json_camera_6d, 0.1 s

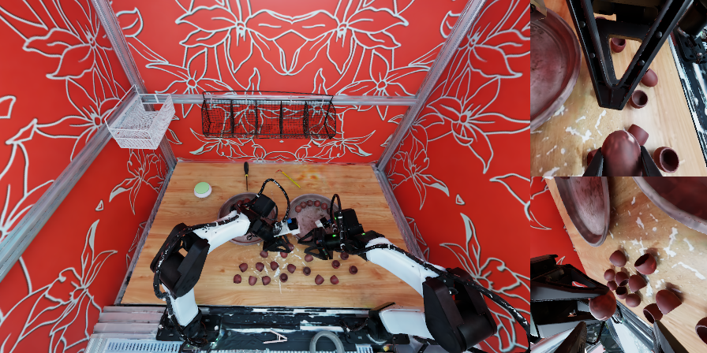R 143 255 783, -83 28 48, 50 77 41, 51. L 81 259 788, 73 60 33, -9 56 -82, 29. Camera 861, 1 -66 -75
{"right": {"position": [0.143, 0.255, 0.783], "rotation": [0.251, -0.573, 0.780, 0.495, 0.768, 0.406], "gripper": 0.051}, "left": {"position": [0.081, 0.259, 0.788], "rotation": [0.677, -0.571, -0.464, -0.088, 0.563, -0.822], "gripper": 0.029}}

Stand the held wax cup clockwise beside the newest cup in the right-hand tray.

{"right": {"position": [0.134, 0.245, 0.773], "rotation": [0.219, -0.600, 0.770, 0.440, 0.765, 0.471], "gripper": 0.052}, "left": {"position": [0.086, 0.258, 0.790], "rotation": [0.650, -0.567, -0.506, -0.143, 0.563, -0.814], "gripper": 0.023}}
